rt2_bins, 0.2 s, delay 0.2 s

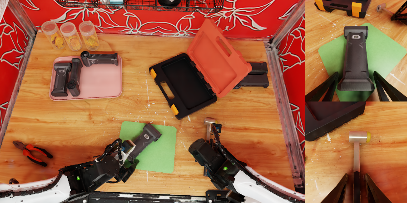R 197 -226 15, 62 -11 -78, -16 -99 2, 41. L 155 72 23, 54 -54 -65, -70 -71 1, 82. Camera -2 -4 852, 41 -1 -91, 0 -100 2

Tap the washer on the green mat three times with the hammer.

0 128 128 128 128 128 128 255 128 128 128 128 128 128 140
